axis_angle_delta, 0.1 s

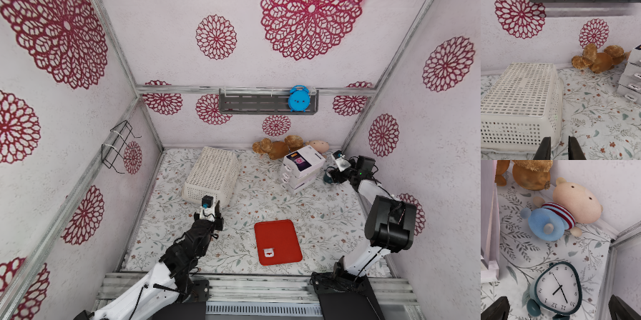R 469 -428 152, 81 4 -58, 31 -88 37, 83. L 247 163 253, 94 -26 -21, -26 -96 0, 15. Camera -119 87 937, 65 -3 -76, -5 -100 0

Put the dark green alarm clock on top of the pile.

right position: 1.1 -1.5 -2.7; rotation: 0.60 0.48 -0.64 16.2; gripper: 8.8
left position: 0.0 0.0 0.0; gripper: 1.5
